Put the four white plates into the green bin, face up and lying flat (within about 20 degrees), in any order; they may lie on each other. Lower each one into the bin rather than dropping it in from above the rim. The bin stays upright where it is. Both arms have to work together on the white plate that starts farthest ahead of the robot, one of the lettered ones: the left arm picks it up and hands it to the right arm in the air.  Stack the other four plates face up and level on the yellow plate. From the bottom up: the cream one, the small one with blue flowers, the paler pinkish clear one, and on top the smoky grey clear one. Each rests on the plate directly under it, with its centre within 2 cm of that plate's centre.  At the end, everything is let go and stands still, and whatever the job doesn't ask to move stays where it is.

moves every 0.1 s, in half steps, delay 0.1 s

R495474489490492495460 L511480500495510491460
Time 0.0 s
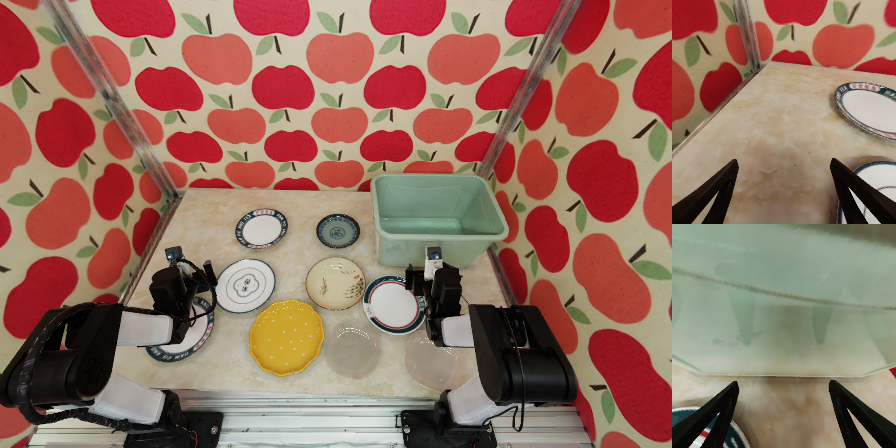C551 R564684356510540591599487495094 L392684358477540589597499525093

R491450478480486491460 L521458499489522483460
R487430471475480485460 L532444502488532476460
R484434468471474483476 L537446501484534471476
R480474456458472485486 L546478493473538471485
R479506443447470484500 L551498485464540471500
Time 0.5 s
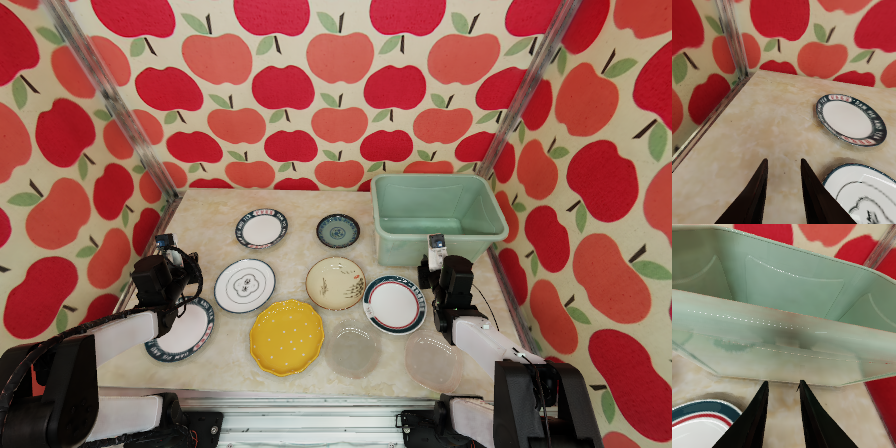C551 R563669354506543590598479503032 L395673360492542590599490513032

R476506440448468483500 L552498482463540472500
R476494443452468484500 L552488482465540475500
R478484444458466485500 L552484482468540478500
R478482444458466485500 L552484479467538479500
R478482441461466485500 L550486478465538480500
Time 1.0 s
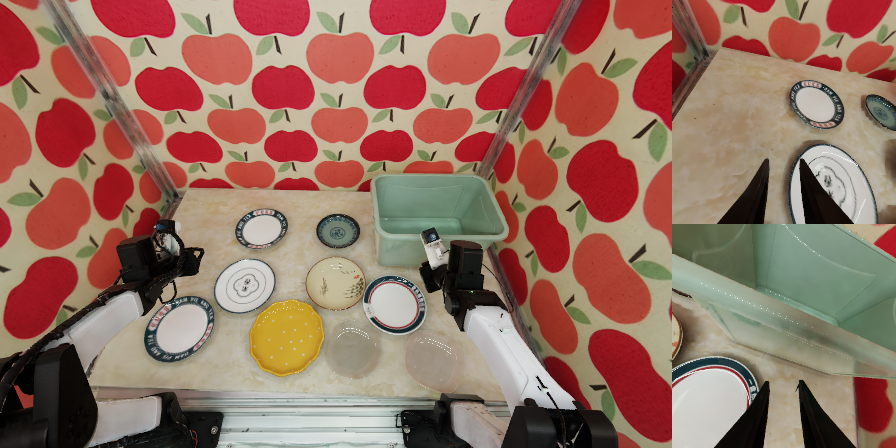C551 R561666347499565576592472526031 L402668360517557580597477496031

R476480440461464485500 L547492477462536483500
R475480438462464486500 L545500475459536486500
R475480438462462486500 L545500472459536489500
R479494451469472491500 L536506471469526491500
R484510460476482495500 L528512471478518491500
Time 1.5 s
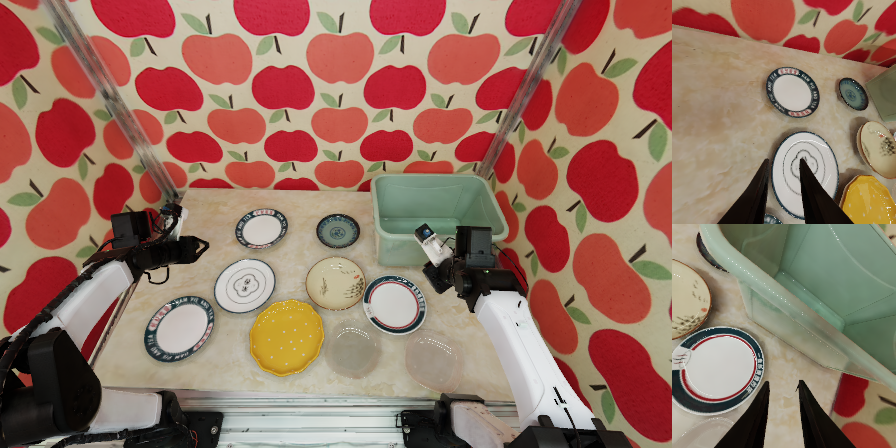C551 R559658340495578563582468547031 L408662361535568565593468483031

R487518468482490501500 L519518471485512492500
R488512478489492502500 L515514481489508494500
R488506487493494504500 L512508489493506496500
R489504491496494504500 L510506493496506496500
R489502494496496504500 L509502495497504497500
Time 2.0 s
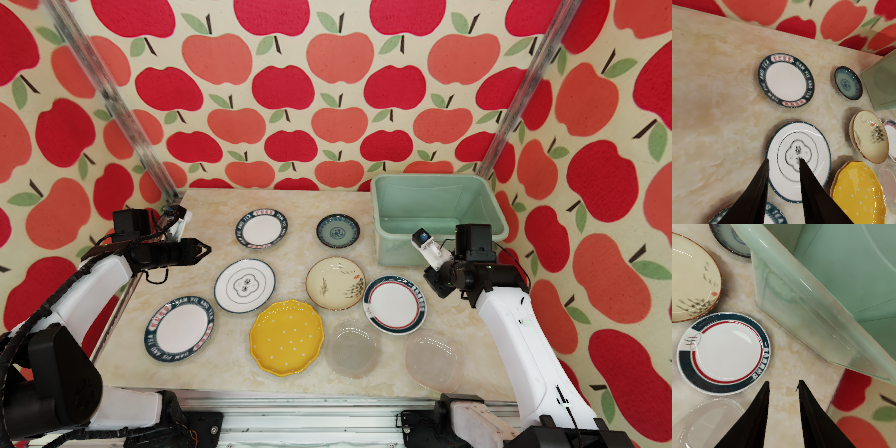C551 R558660337494583556579470553031 L410664357539572558592465481031

R492500497 L506500497
R494498500
R499496501 L501496501
R499496501
hold
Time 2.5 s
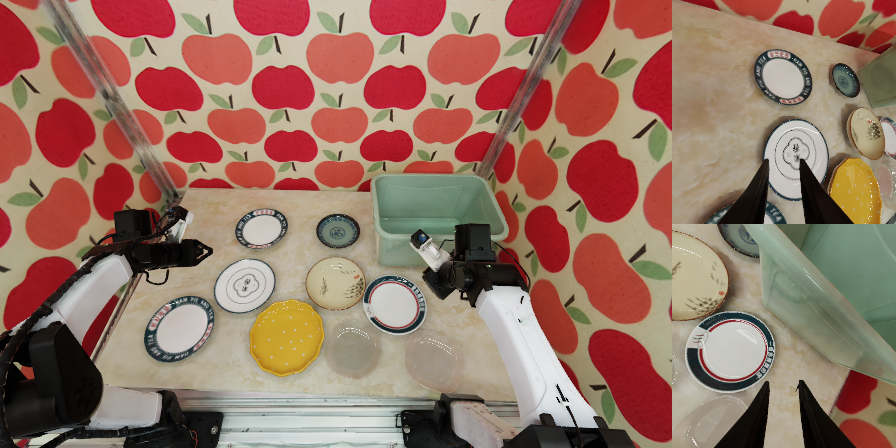C551 R557660336491584554579472555031 L411664357541572556591464480031

hold
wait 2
R494508481503504494500 L523506495495502494500
R489518461503506489500 L546514490489502491500
R486528442503510483500 L566522485482500487500
R494532438505516479500 L571528482478498485500
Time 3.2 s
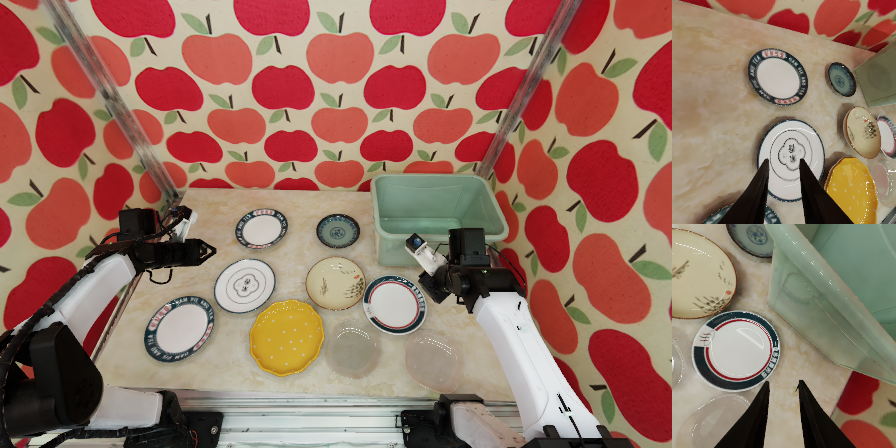C551 R553661332491583554577471557031 L415664357543572555590462478031

R501534439504520477500 L566534479474496484500
R505538441502522476500 L563540477472494485500
R509540439501524475500 L562542475469492488500
R509542437498526474500 L563542474469492488500
R513542435498528474500 L563546474468490489500
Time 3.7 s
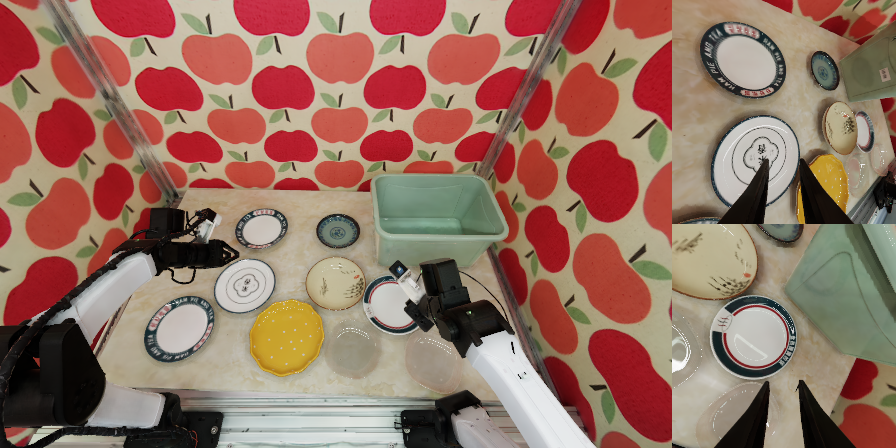C551 R547666320501583556573461556031 L431667354552573545585452480031

R518542434497530473500 L559546475468490492500
R519542433497532473500 L559544478469488493500
R522540433495532472500 L557542479470488495500
R525540433497532470500 L557538482472488496500
R528542433495532469500 L556536486473488498500
